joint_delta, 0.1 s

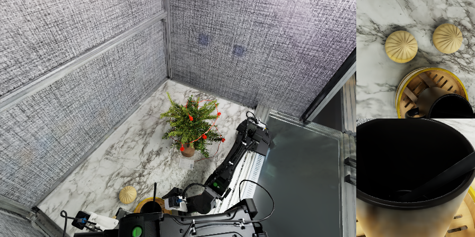R joints 80 140 103 8 40 16, 214 299 97, 74 56 -38, 62 -79 5, 94. L joints 38 84 97 -82 22 22, 270 438 295, 50 -9 -86, 16 -97 19, 55. Camera 82 435 864, 33 -57 -75, -87 -50 0

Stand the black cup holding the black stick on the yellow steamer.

R520398425498517517501 L500500500500500500501
